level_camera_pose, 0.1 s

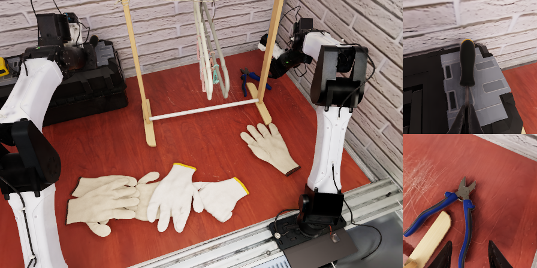R 250 652 767, -43 80 42, 69 -2 73, 42. L -355 508 664, -5 58 81, 100 -1 7, 5. Camera 721, 0 81 59, 100 0 0
R563663442457580542569498573042 L411627416495558581600499507005

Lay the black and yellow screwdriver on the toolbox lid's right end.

R562666440457582538568501573042 L410629416492559580600500510000
